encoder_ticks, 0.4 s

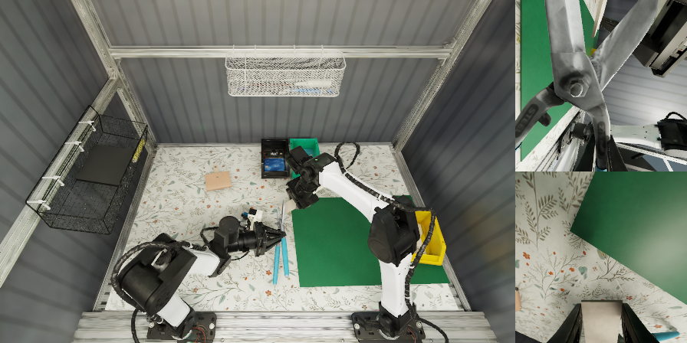R joints 32 118 105 -65 -4 90, 368 -56 110, 11 17 -98, -83 -52 -19, 35. L joints -35 92 22 59 43 -93, 233 2 128, 20 -97 -16, 20 -12 97, 13. Camera -108 61 900, 61 2 -79, 0 -100 -2
2414,3395,3237,1309,2000,3076,35,1653,3098,2300,2718,2533,994,13

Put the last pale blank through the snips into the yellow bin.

2320,3294,3081,1342,1996,2910,24,1653,3098,2300,2718,2533,994,0
